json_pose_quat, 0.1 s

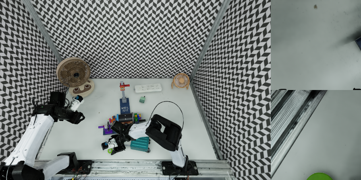R 96 105 15, -36 61 -71, 86 50 0, 47. L 244 292 186, 38 -17 -91, -41 -91 0, 58. Camera -114 -60 871, 64 1 -77, 1 -100 -1
{"right": {"position": [0.096, 0.105, 0.015], "rotation": [0.331, -0.461, -0.802, -0.188], "gripper": 0.047}, "left": {"position": [0.244, 0.292, 0.186], "rotation": [0.046, 0.955, -0.205, 0.209], "gripper": 0.058}}

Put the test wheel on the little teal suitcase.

{"right": {"position": [0.097, 0.107, 0.017], "rotation": [0.330, -0.460, -0.801, -0.192], "gripper": 0.048}, "left": {"position": [0.244, 0.293, 0.186], "rotation": [0.046, 0.955, -0.205, 0.210]}}
